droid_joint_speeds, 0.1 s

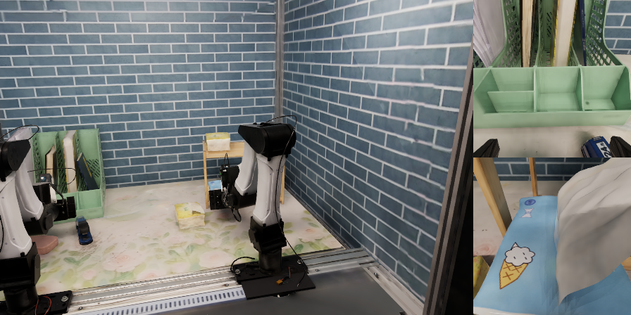R joints 16 84 14 47 15 5, 351 -253 76, 92 -2 -38, -1 -100 2, 83. L joints -1 87 13 62 -5 -2, 367 314 105, 97 7 -22, 8 -100 1, 93. Camera -765 -41 581, 93 -21 -30, -23 -97 -1

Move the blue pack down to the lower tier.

[-0.13, 0.72, 0.34, 0.40, -0.02, -0.02, 0.36, 0.00, 0.00, 0.00, 0.00, 0.00, 0.00, 0.00]
